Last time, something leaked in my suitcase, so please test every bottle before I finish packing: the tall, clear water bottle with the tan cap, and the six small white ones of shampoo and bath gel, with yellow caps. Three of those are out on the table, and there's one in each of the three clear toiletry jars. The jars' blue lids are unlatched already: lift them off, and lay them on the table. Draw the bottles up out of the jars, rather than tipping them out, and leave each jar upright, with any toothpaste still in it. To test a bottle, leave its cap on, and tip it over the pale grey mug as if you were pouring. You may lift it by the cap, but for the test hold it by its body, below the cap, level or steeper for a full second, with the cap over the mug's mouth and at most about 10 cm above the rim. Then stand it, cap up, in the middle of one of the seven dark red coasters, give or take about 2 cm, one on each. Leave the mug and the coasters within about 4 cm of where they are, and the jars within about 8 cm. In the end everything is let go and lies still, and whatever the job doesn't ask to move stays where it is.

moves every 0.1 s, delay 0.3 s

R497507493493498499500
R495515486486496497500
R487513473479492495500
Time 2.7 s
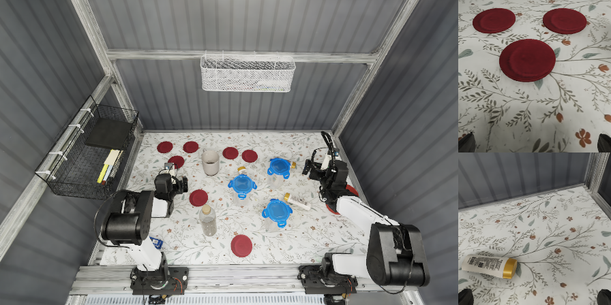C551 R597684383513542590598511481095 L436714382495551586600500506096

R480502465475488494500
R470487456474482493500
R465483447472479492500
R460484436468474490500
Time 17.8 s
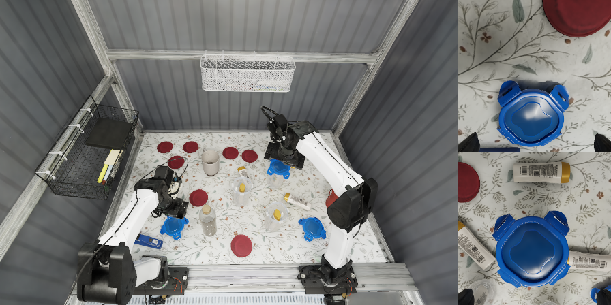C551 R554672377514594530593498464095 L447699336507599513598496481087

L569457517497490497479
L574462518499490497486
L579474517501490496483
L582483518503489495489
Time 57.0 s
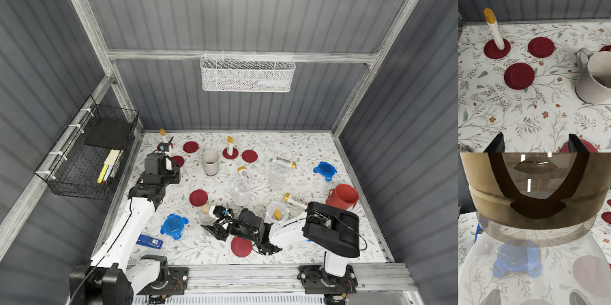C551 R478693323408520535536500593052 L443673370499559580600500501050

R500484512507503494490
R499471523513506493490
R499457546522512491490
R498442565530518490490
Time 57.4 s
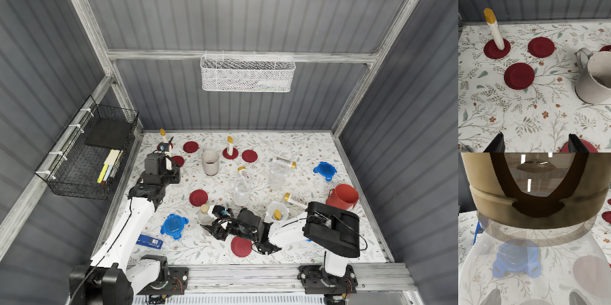C551 R477693324409522535535499594052 L443673370499559580600500501050

R503435583535523487490
R508433590538525483490
R516445587536525476490
R522460584532526468490
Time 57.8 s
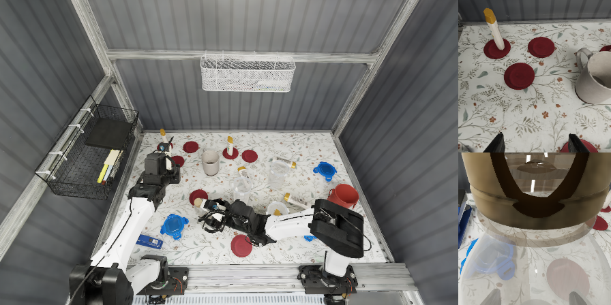C551 R475689335416530546541478589052 L443673370499559580600500501050

R528478576527525461490
R533487570522525457490
R538491563519523454490
R540491559516522453490
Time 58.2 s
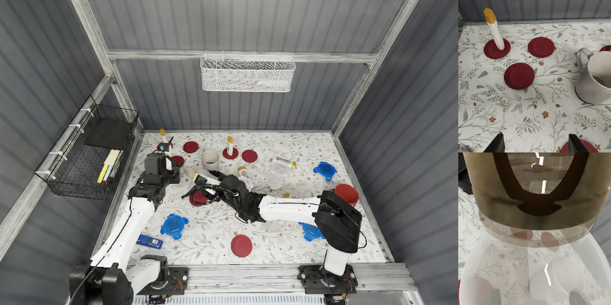C551 R476675361436528572548441565052 L443673370499559580600500501050

R543491555513521451490
R545492552511521450490
R546494548508520449490
R547495545506520449490
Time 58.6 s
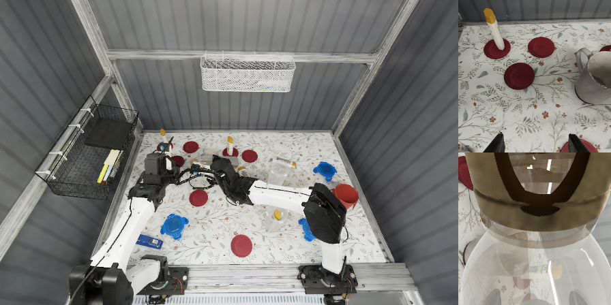C551 R483676379467538587525415546052 L443673370499559580600500501050

R542494539505519453490
R538492534504517458490
R529488525504514471490
R520484518505511482490
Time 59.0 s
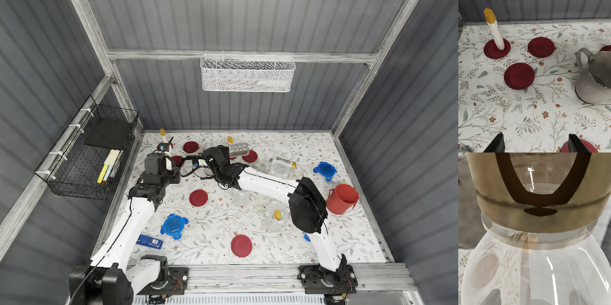C551 R492678394499540591489409540052 L443673370499559580600500501050

R516481511505508490490
R514480507505507494490
R513481505505506497490
R513482505506506498490
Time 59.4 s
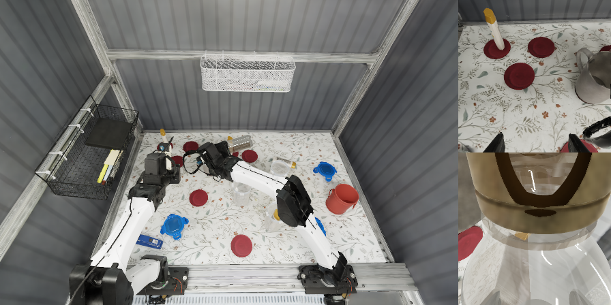C551 R496681402517538591468415542052 L443673370500559580600500501050

R512484505506506498490
R512484505506506499490
R510485505505505500490
R507486504504504501490
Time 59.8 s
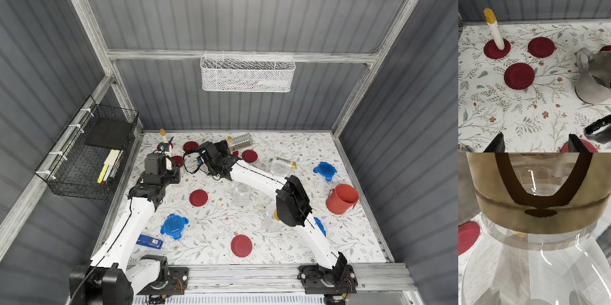C551 R497680402519537591466416542052 L443673370500559580600500501050

R504488503504502501490
R500490501503501502490
R499494499
R499497498
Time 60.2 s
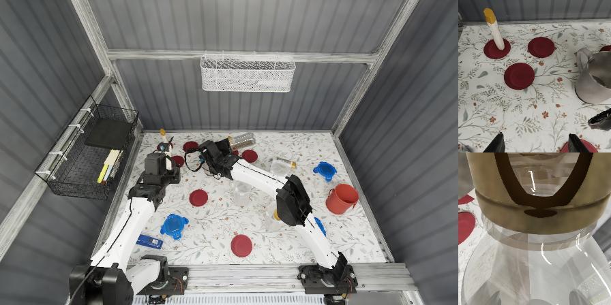C551 R500678403524534591465416541052 L443673370500559580600500501050

R499497498
R499497499
R500498499
R500498499
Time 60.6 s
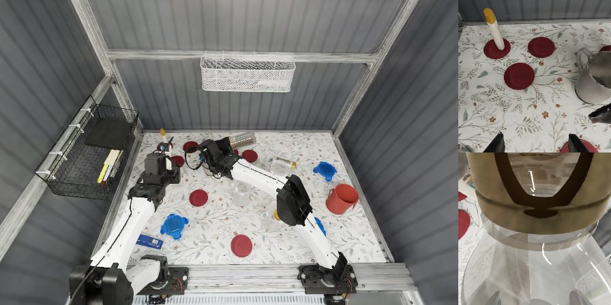C551 R500677404525532591466415540052 L443673370500559580600500501050

R500498499
R500498499
R500498499
R500498499
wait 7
R499502500
hold
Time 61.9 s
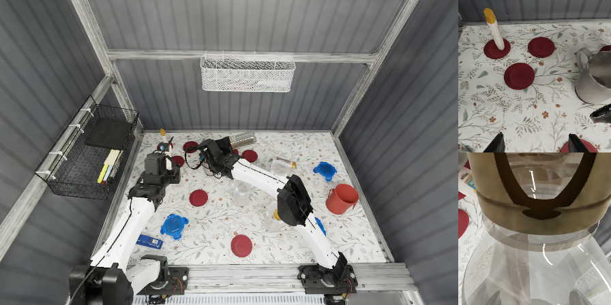C551 R500676404525532591467414539052 L443673370500559580600500501050

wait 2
R497501502501500510490
R493500505503500521490
R495496510506501538490
R498489515509503552490
R507482522511506562490
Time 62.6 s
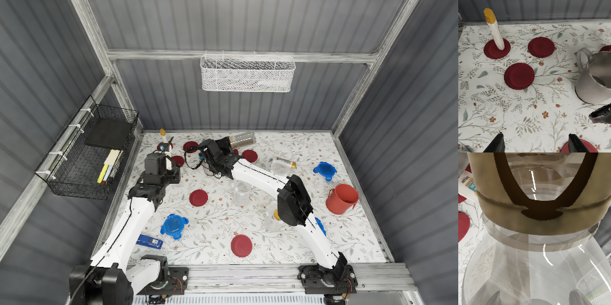C551 R499676404523533591470413539052 L443673370500559580600500501050

R512475527512509569490
R516474529513510571490
R518475529513510571490
R517478529513509571490
